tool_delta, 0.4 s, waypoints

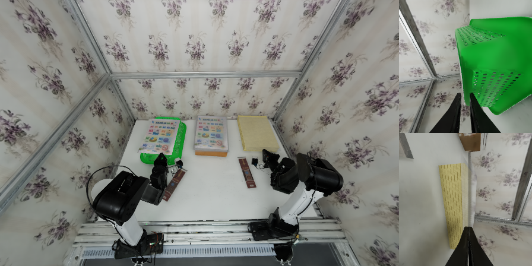R 402 723 468, -11 20 97, 1 -98 20, 2. L -219 687 415, -19 16 97, -3 99 -16, 14. Camera 786, 0 76 65, 100 0 0

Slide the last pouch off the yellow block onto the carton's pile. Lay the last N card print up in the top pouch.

R500500500501500500498 L500497499501500499486
